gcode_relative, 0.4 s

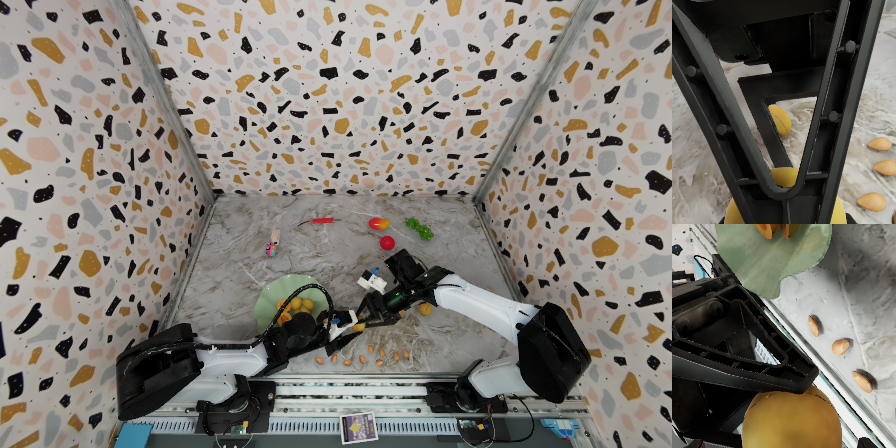R 151 -26 138, -30 77 -56, 17 -53 -83, 65. L 149 -4 118, 38 -88 -29, -92 -36 -12, 45. Camera -137 54 876, 65 -1 -76, 0 -100 1

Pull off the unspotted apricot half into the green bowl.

T1 G91 G1 X0.1 Y-0.1 Z0.0 A-0.1 B0.2 C-0.1 S65.4
T2 G91 G1 X-0.1 Y0.1 Z-0.4 A0.0 B0.0 C0.0 S42.7
